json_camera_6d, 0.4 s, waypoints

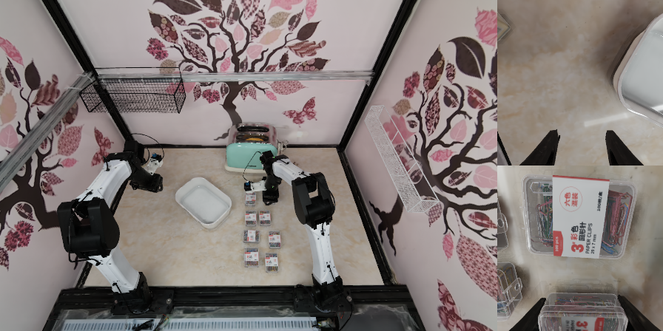R 85 145 1015, -12 63 76, -1 -77 64, 68. L -386 91 912, 6 43 90, 97 18 -16, 45. Camera 899, -1 -64 -77
{"right": {"position": [0.085, 0.145, 1.015], "rotation": [-0.993, -0.072, -0.096, -0.006, -0.769, 0.639], "gripper": 0.068}, "left": {"position": [-0.386, 0.091, 0.912], "rotation": [0.233, -0.884, 0.406, 0.970, 0.185, -0.155], "gripper": 0.045}}

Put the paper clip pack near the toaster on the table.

{"right": {"position": [0.085, 0.150, 1.023], "rotation": [-0.991, -0.080, -0.105, -0.007, -0.762, 0.647], "gripper": 0.088}, "left": {"position": [-0.386, 0.091, 0.912], "rotation": [0.232, -0.884, 0.405, 0.971, 0.184, -0.155], "gripper": 0.044}}
